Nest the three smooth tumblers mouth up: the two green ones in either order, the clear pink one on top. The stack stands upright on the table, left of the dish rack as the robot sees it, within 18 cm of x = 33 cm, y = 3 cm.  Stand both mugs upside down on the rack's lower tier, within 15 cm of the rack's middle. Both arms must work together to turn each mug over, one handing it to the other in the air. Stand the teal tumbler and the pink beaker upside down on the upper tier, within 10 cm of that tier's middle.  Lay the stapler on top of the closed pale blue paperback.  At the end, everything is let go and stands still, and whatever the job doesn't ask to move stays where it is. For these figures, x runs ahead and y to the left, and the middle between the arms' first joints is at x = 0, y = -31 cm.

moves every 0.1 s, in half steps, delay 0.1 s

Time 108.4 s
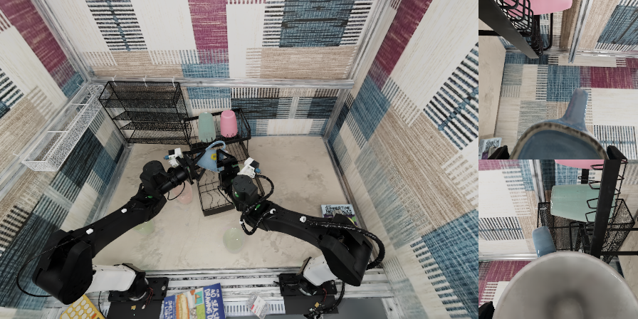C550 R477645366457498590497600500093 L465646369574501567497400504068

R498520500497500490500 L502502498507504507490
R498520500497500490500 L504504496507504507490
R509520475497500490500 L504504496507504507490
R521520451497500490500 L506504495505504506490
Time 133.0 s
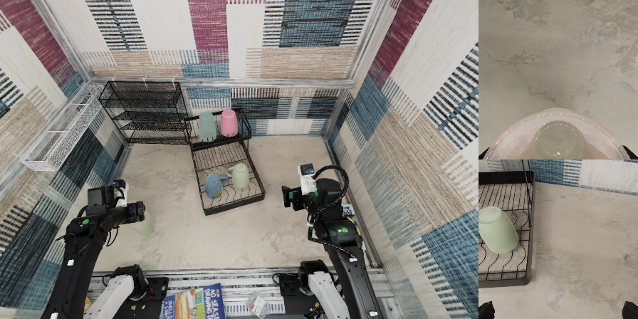C550 R545658346482550585598499521093 L396681333492581558599500514082

L500508496498498500512
L500508496
L500506496
L500504496
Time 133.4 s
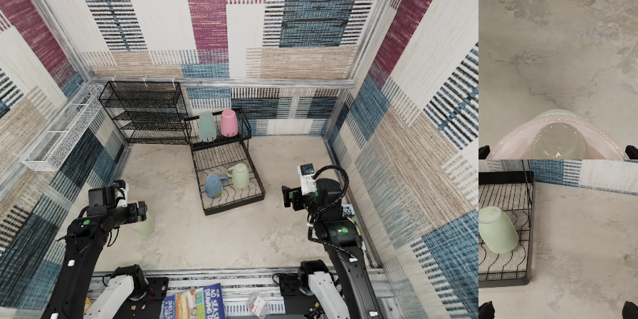C550 R545658346482550585598499521093 L395682334491581558599500515092

L501482488
L504462477
L504434467
L506412463
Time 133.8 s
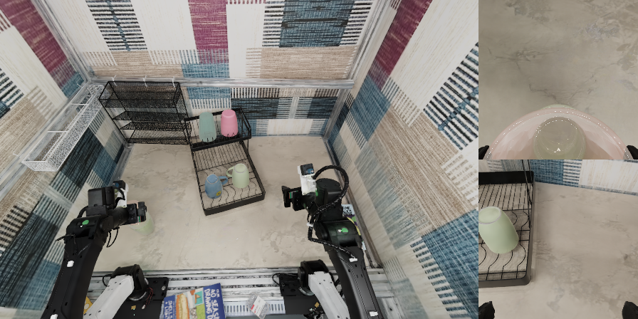C550 R545658346482550585598499521093 L396678332491581557599501515092

L507410455498500498500
L508422445492500499500
L508444447488500497500
L507462451488500497500
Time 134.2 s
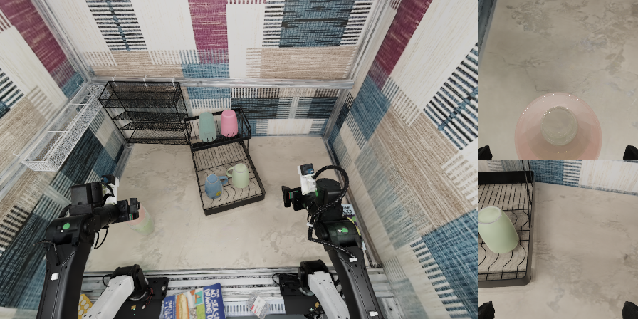C550 R545658346482550585598499521093 L396664328490579560599501515092

L504486463488500497500
L503496473490502499500
L504500483494502499500
L503494490
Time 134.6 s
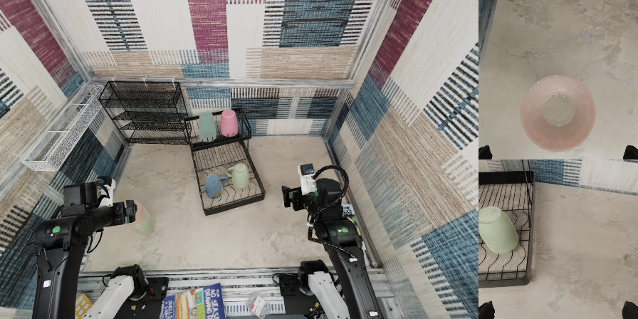C550 R545658346482550585598499521093 L397661324491582557599501515092

L501492494
L502492496
L502492496
L502494498
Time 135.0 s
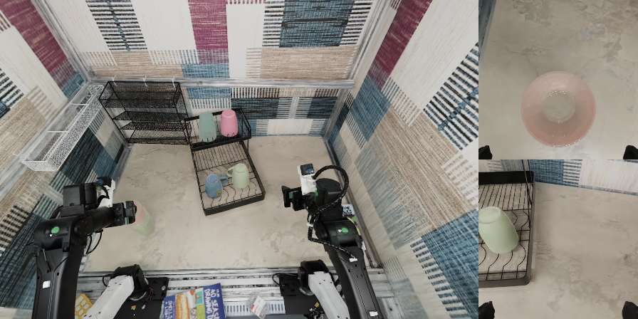C550 R545658346482550585598499521093 L397661323491582557599501515092

hold
hold
hold
hold
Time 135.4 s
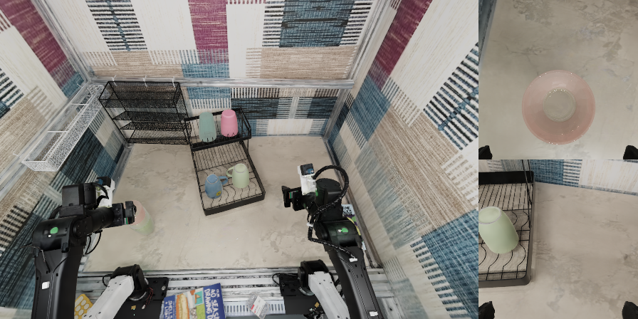C550 R545658346482550585598499521093 L397661322491582556599501515092

hold
hold
hold
hold
